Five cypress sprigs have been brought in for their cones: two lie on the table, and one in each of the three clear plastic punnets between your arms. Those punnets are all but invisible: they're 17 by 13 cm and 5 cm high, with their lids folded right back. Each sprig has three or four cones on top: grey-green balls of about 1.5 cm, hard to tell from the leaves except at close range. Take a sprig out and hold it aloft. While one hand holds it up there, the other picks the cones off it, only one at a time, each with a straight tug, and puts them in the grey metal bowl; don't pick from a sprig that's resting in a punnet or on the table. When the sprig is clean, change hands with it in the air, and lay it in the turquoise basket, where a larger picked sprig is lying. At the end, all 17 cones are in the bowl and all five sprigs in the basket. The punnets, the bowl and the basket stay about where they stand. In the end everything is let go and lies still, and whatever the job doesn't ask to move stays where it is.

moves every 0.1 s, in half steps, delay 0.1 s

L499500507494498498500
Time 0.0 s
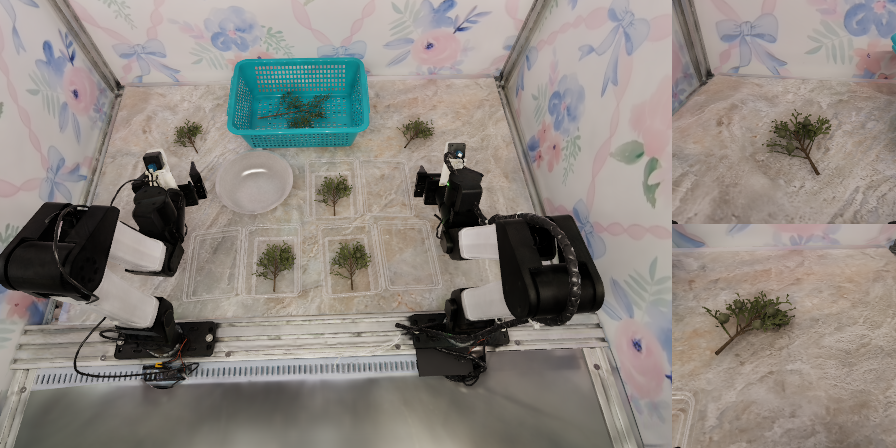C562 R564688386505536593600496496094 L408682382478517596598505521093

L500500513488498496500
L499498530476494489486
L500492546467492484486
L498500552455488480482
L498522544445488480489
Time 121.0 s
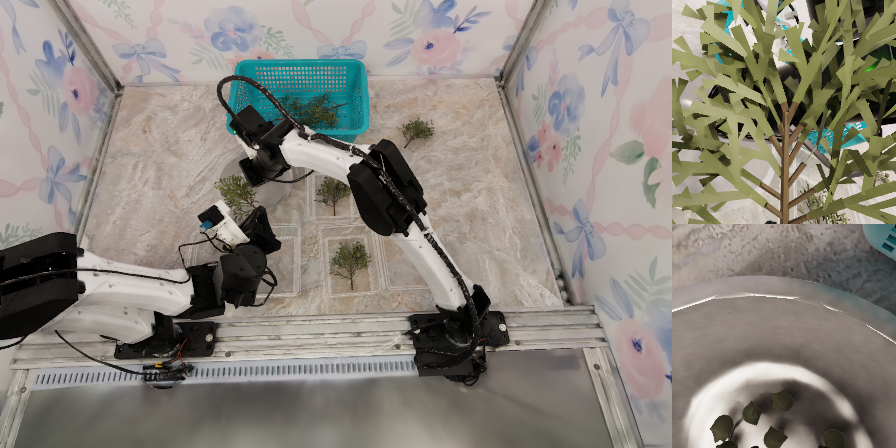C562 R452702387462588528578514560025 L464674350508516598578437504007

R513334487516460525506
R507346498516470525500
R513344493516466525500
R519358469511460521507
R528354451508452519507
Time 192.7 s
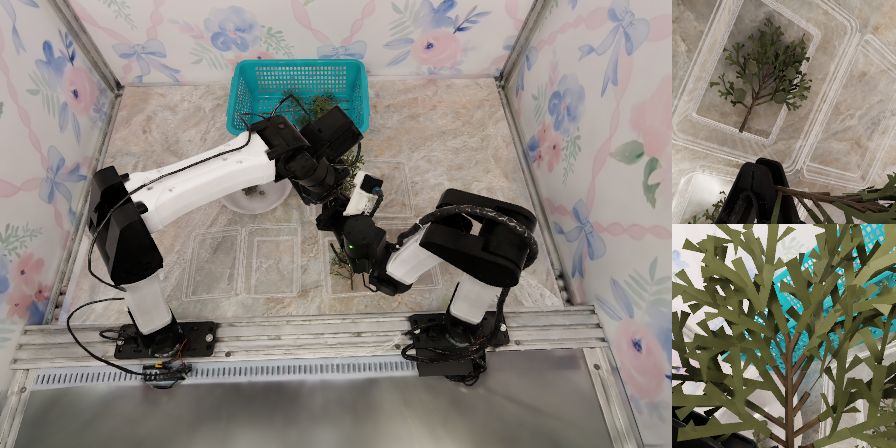C562 R496676365462508592573564524007 L500669361523590536581462544012

L512440420498500499490
L519414388
R508502506 L525402374493502492490
R507510508 L523402376493502489490
R503506505 L504430414492496491490
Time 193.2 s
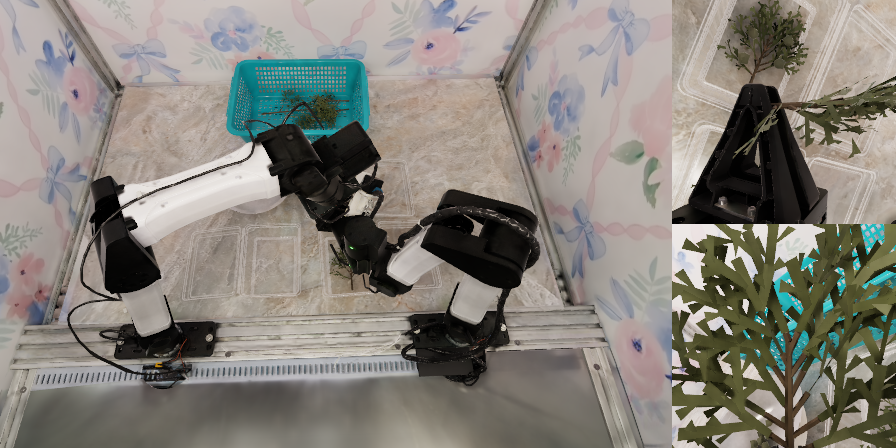C562 R496675365462507592573564525007 L504660348521590539583463541012

R499502504 L493456444494494495490
R496502502 L478472493497496498490
R496502502 L470476532501500498490
R497502500 L465478561505506497490
R497502500 L462480574505512497490
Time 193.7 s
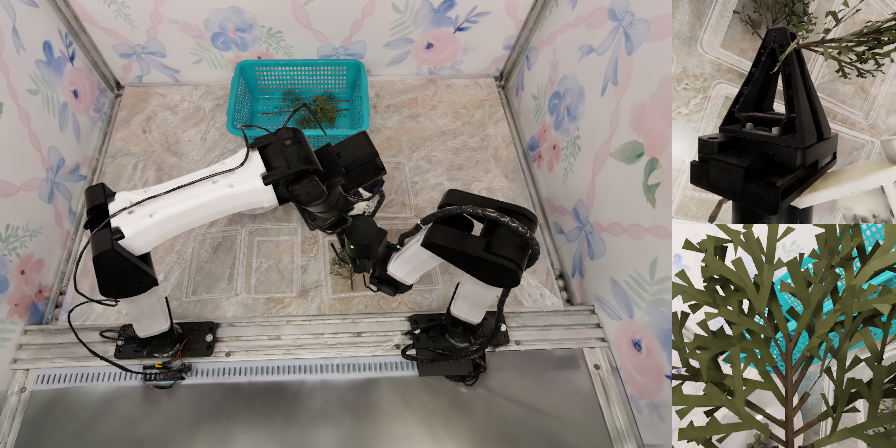C562 R496675365463507592573564524007 L503657343518591536584466543012

R497504500 L466484573507518498490
L470486571507522498490
L470488568507526498490
L468490567508526496490
L463494563510526497490
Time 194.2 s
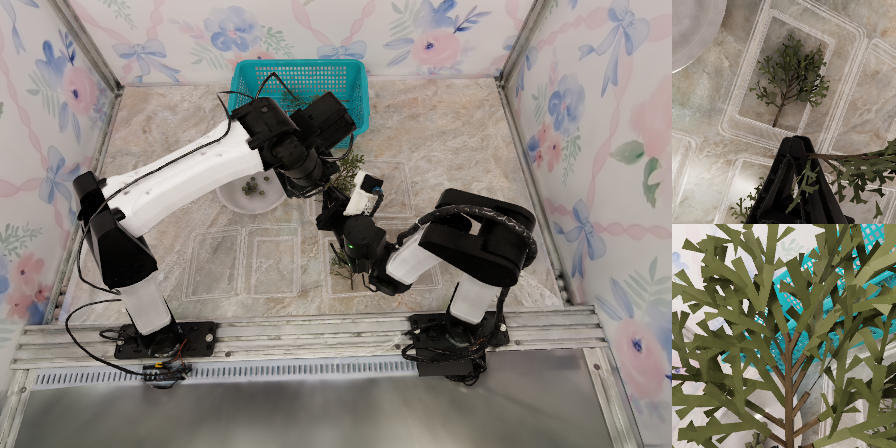C562 R496676365463508592573564524007 L492660359515592536588471537012

L460496558511528496490
L460492555511528496490
L455492551512526494490
L455492548515526494490
L451496543515526494490
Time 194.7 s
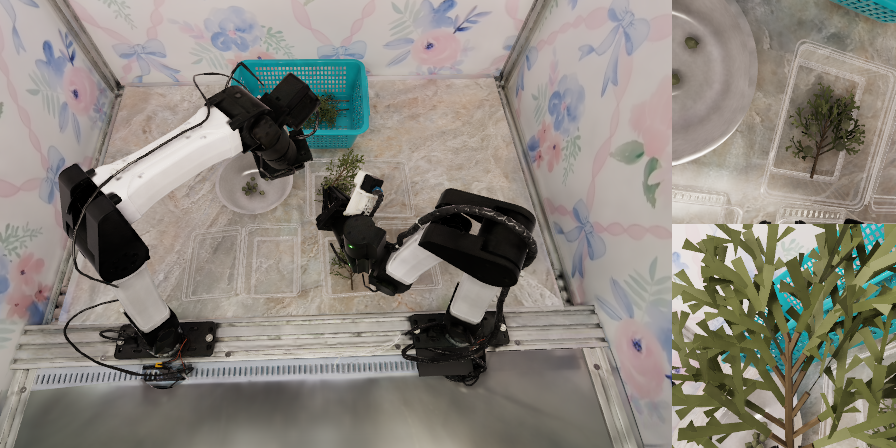C562 R496676365463508592573564524007 L479666371513593535593477528012

L451498540515526494490
L452500541518526494490
L452502541518528494490
L460512542519528495490
L468518544519528495490
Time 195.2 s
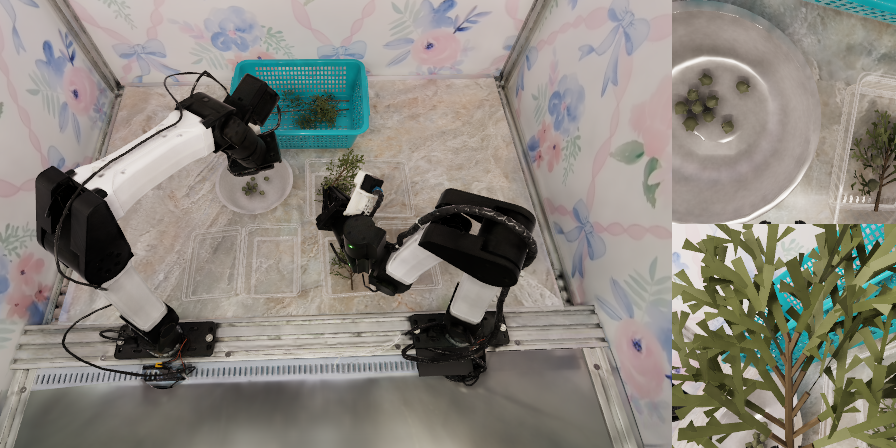C562 R496676365463508592573564524007 L463674377513593534597481517012

L475526544521528496490
L493534545521528496490
L504540546524528496490
L515540545522526494490
L522544543519522495490
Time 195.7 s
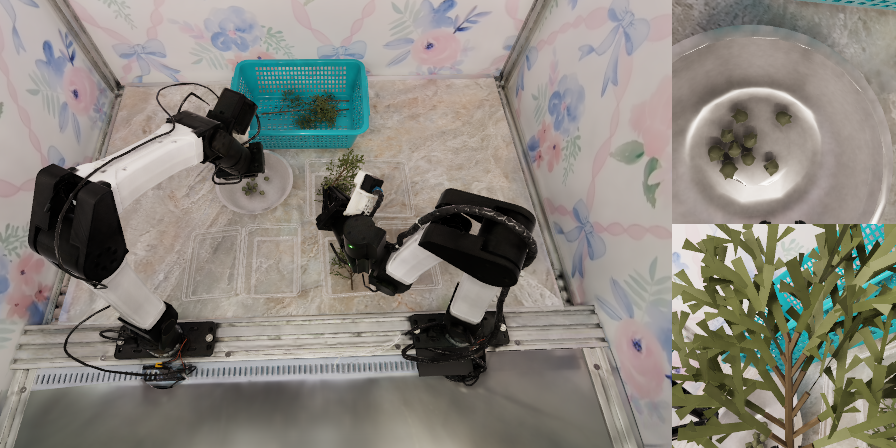C562 R496676365463508592573564524007 L455686381513592536599485503012

L525540543517518495490
L526534538517514495490
L524520534515512494490
L522512530513510493490
L521508529513508493490
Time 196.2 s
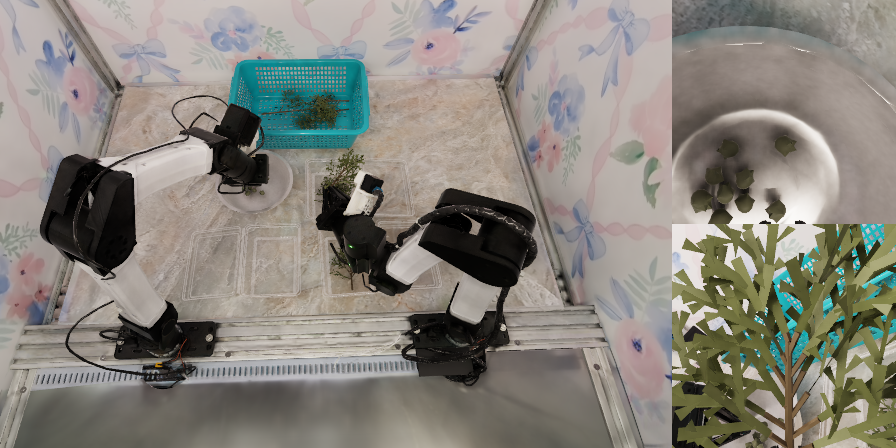C562 R496676365463508592573564524007 L456696384514592538599487494012

L519508525511506493490
L517510521511506493490
L518510519509506492490
L516504518508504493490
L518504519508504493490
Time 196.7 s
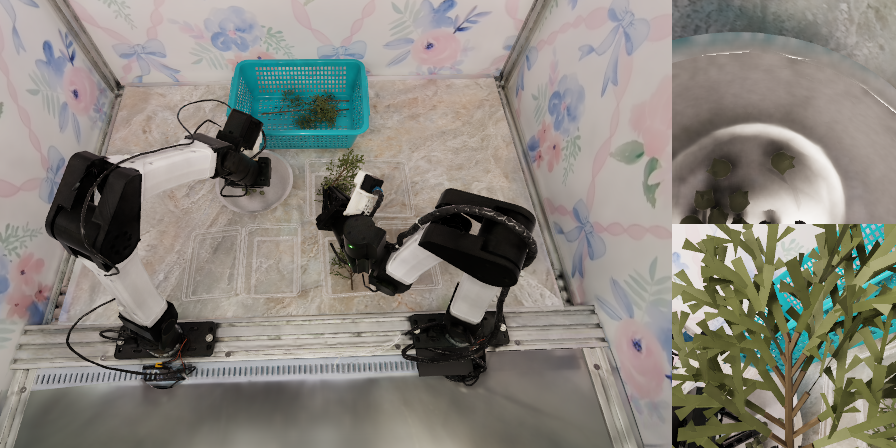C562 R496676365463508592573564524007 L457700385515591539599488491012

L517504521508504493490
L516500518508504493490
L516498515508504493490
L515494514506504492490
L515492514506502492490
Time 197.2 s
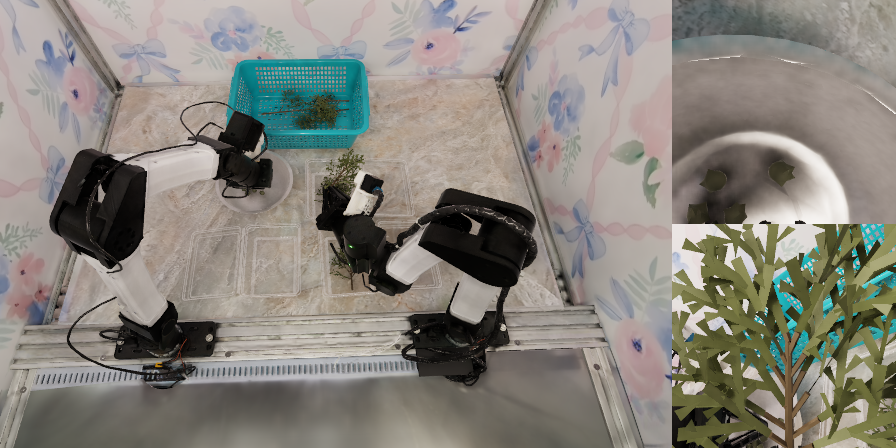C562 R496676365463508592573564524007 L457702386515591540599488489012

L515492514506502492490
L515492514506502492490
L513494513505502494490
L509496507504502495490
L506498505
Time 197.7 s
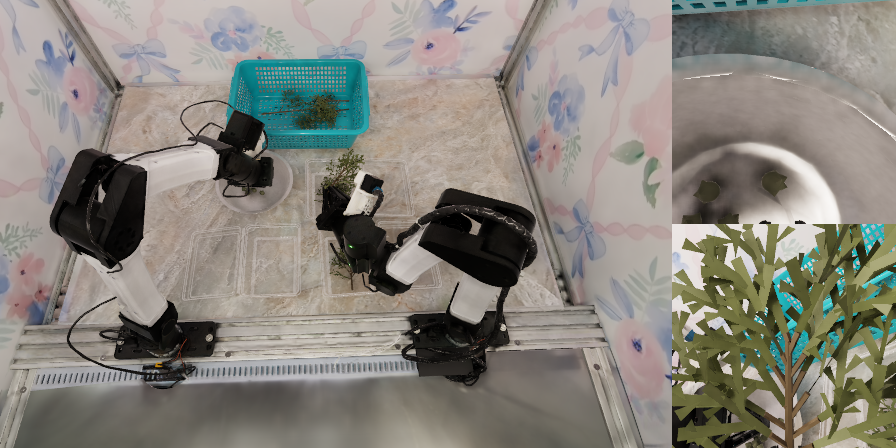C562 R496676365463508592573564524007 L458701387517589542598486489012

L503498502
hold
hold
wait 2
L498500499500500500514
L498500499500500500514
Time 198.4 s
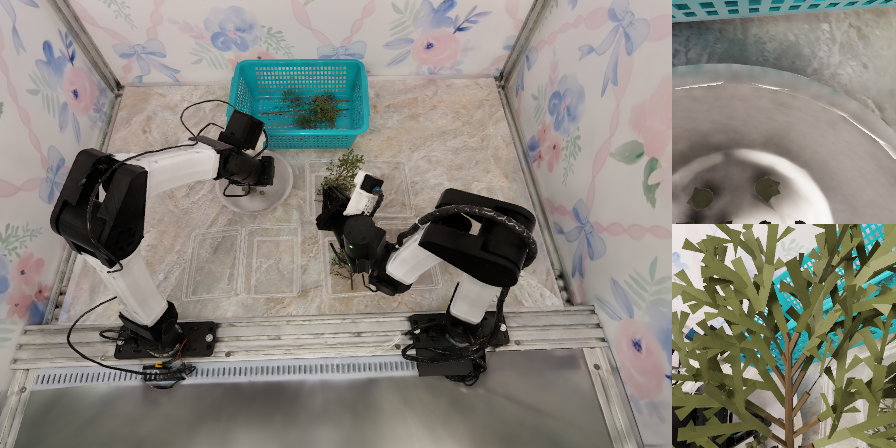C562 R496676365463508592573564524007 L459701388519589542598485488012

L498500499500500500511
hold
hold
hold
L498482499500504500500
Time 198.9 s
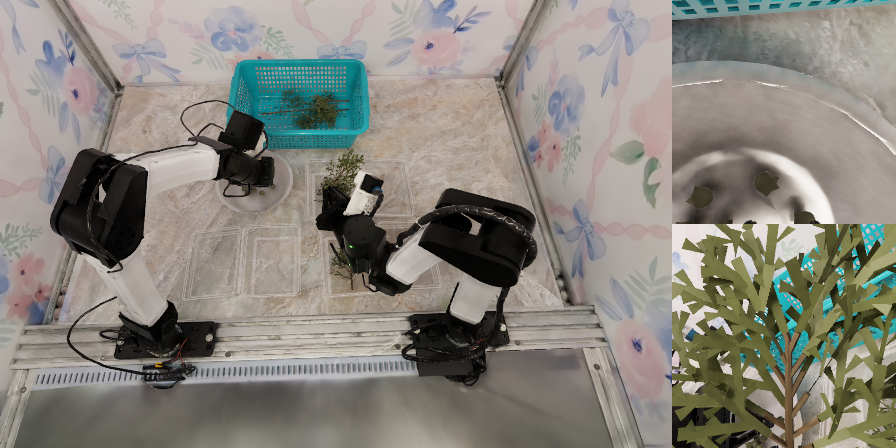C562 R496676365463508592573564524007 L459701388518589542598485488024

L498466496501510498500
L497424490505524497505
L499382489509536495505
L504344488515546491506
L510328487516552490500
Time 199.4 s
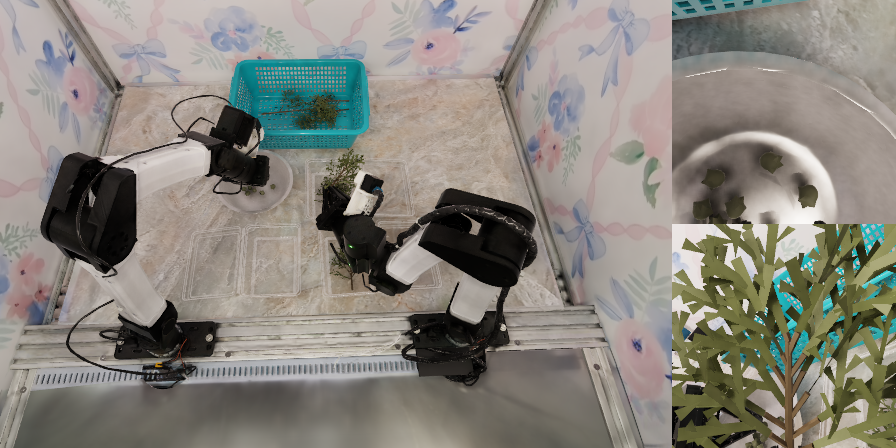C562 R496676365463508592573564524007 L457694386523589540596485478029

L523346470513556490506
L531370453508558493505
L549392437505560494508
L562398434505560494506
L571408431508554493509
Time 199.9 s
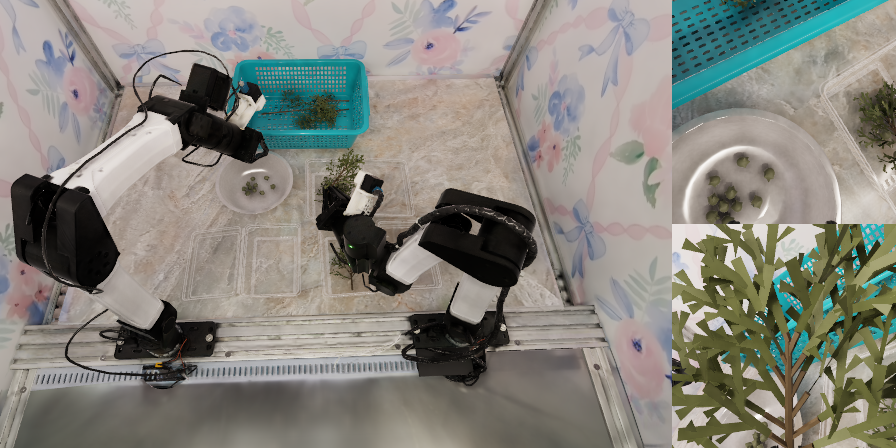C562 R496676365463508592573564524007 L462668384542583537582483446041

L580416430508550493506
L573428436506544492500
L572430440506540492507
L572432444509538492507
L572438444509536492500
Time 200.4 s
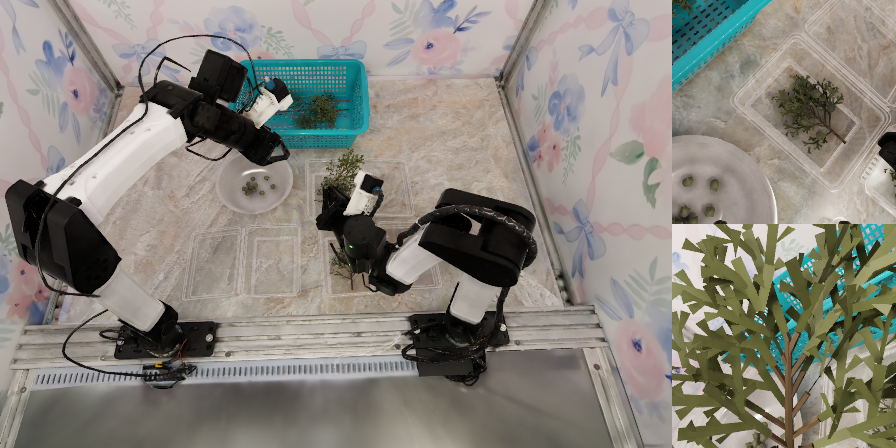C562 R496676365463508592573564524007 L475658375552581528565483426052

L578448446506536492505
L581456452506536492505
L571464461505530494500
L570498479502522494500
L567524492501516496500
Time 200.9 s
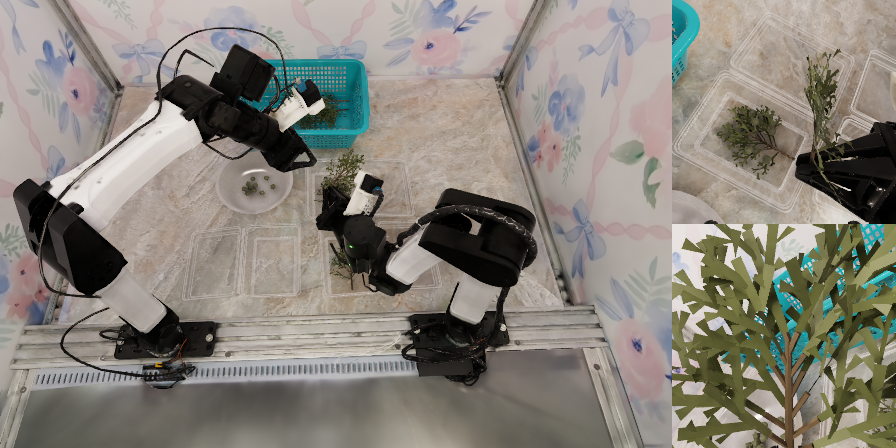C562 R496676365463508592573564524007 L490652366560578519547485413058

L553522501501510496500
L549526508501506496500
L543526510
L539524512
L537526508
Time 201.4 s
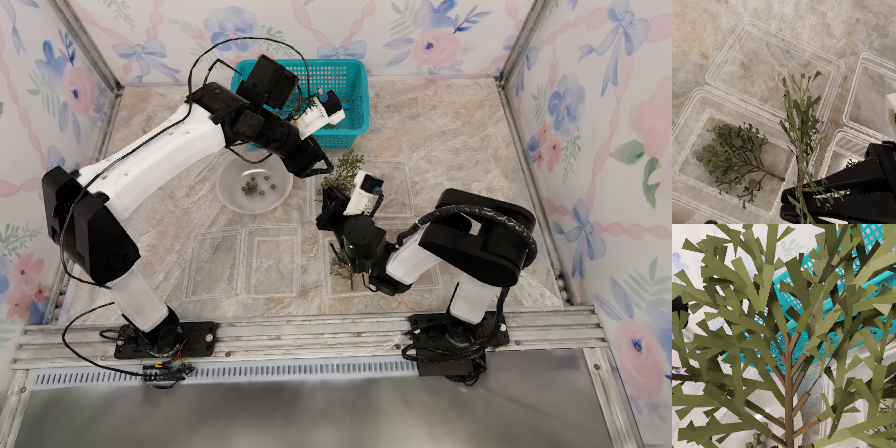C562 R496676365463508592573564524007 L497658367561578516543485411058

L531522509
L529518508
L525514507
L523514506
L519512505
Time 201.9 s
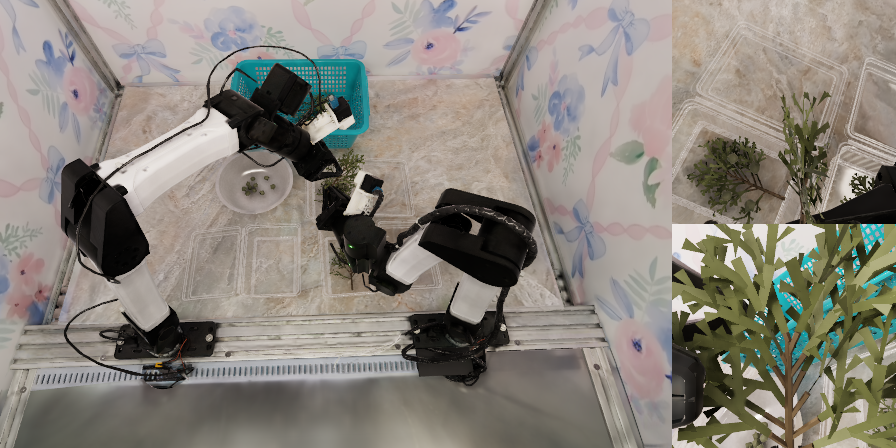C562 R496676365463508592573564524007 L502662369562577516542485410058

L519514505
L518514504
L517512501
L517510501
L514508501
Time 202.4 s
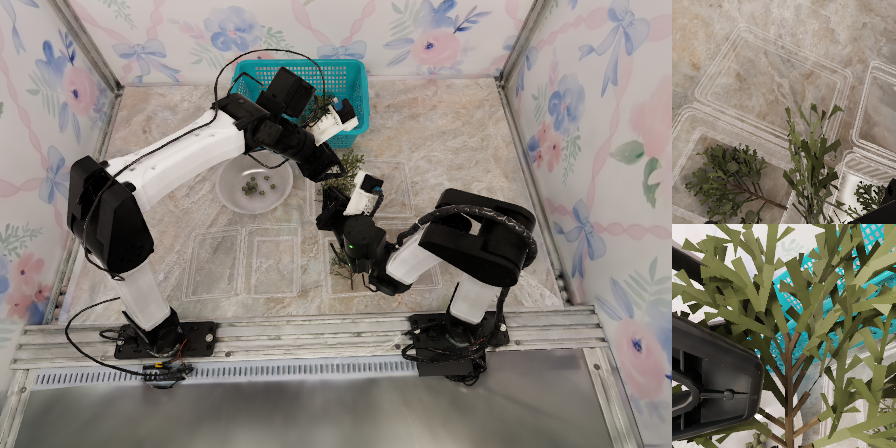C562 R496676365463508592573564524007 L504665370562577516542485410058

L511504499
L508502499
L508502499
L510502497
L508502499
L507502498
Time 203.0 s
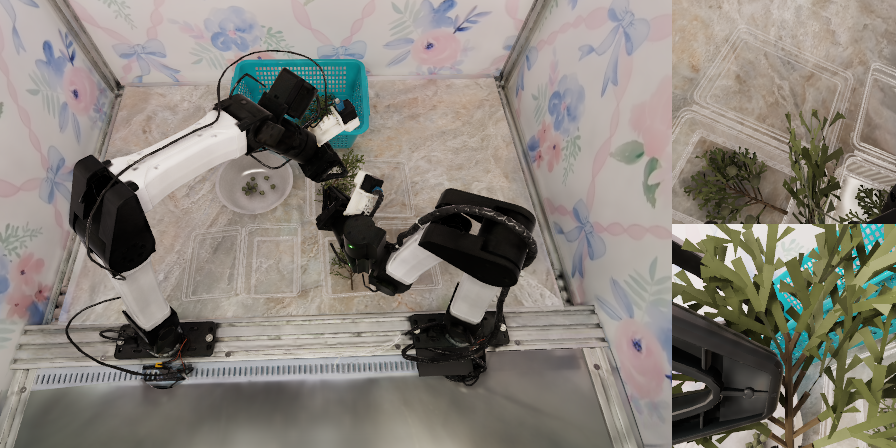C562 R496676365463508592573564524007 L504665370562577516542485411058

L504502498
hold
hold
hold
L500500500500500500460
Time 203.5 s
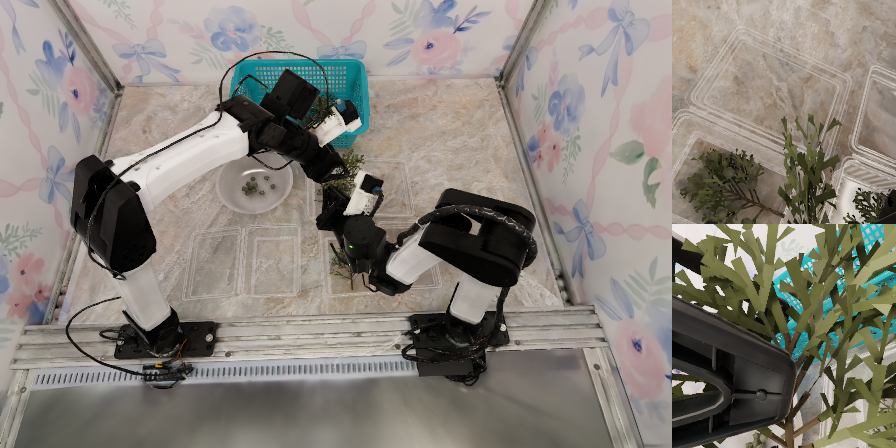C562 R496676365463508592573564524007 L505665370562577516543485411058

L500500500500500500460
L500500500500500500461
L496500505502498501481
L495500506502500501484
L495502506504500501484
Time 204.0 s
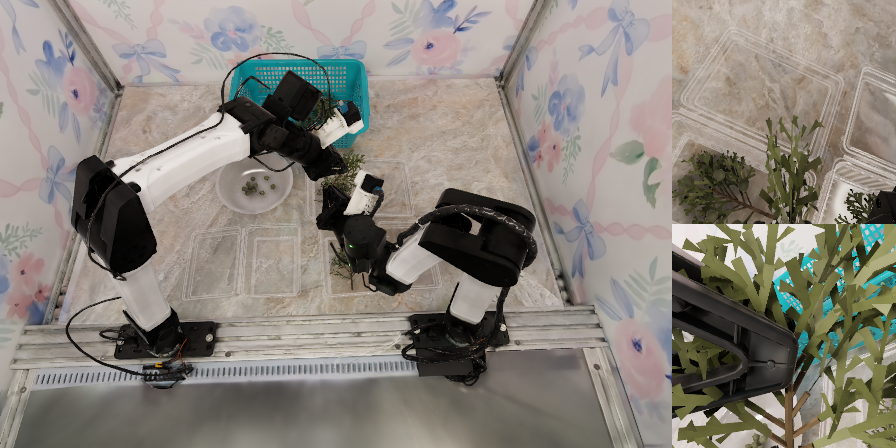C562 R496676366463508593573564524007 L506665369563577515542483411017

L495500506504500501485
R500500500500500500540 L495500506
R500500500500500500540 L496500505
R500500500500500500527 L498498503
L501494498
L505492497
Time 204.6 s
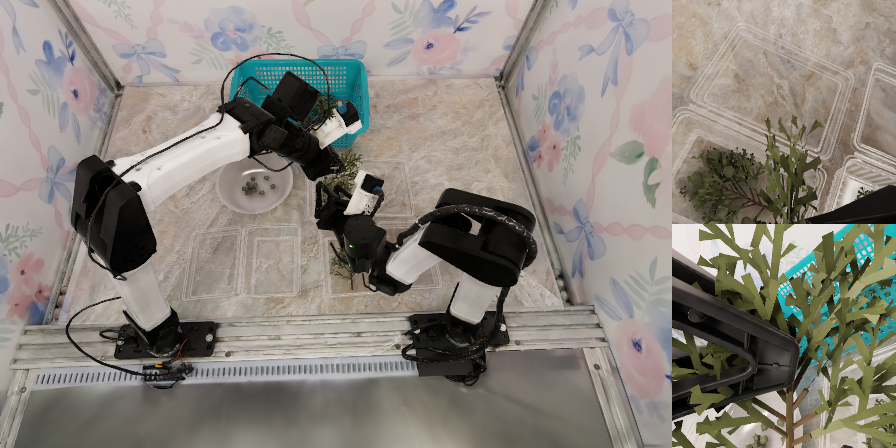C562 R496676366463507593573564524045 L505666370561577517543486411016

L504494495
L504494495
R506496482497496498506 L504494495
R513492464495492496506 L504494495
R522492446485488490508 L504494495
